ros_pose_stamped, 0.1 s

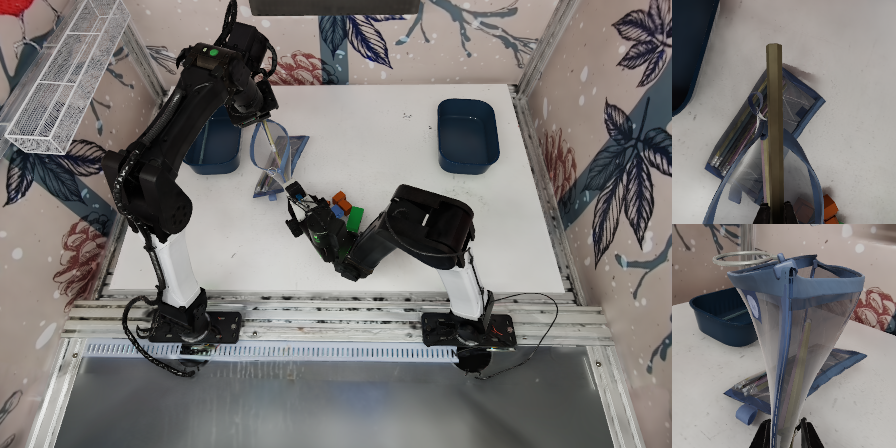R 290 92 122, 84 53 -11, 54 -83 14, 15. L 428 158 238, 42 -5 -91, 32 -92 20, 6. Camera -198 -36 882, 47 3 -88, 1 -100 -2
right_pose: {position: {x: 0.2905, y: 0.0918, z: 0.1222}, orientation: {x: -0.701, y: -0.258, z: -0.650, w: 0.141}}
right_gripper: {position: 0.0147}
left_pose: {position: {x: 0.4283, y: 0.1585, z: 0.2382}, orientation: {x: 0.959, y: 0.183, z: 0.206, w: 0.065}}
left_gripper: {position: 0.0062}

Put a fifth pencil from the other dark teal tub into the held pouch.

right_gripper: {position: 0.0000}
left_pose: {position: {x: 0.4318, y: 0.1549, z: 0.2327}, orientation: {x: 0.949, y: 0.188, z: 0.245, w: 0.069}}
left_gripper: {position: 0.0000}
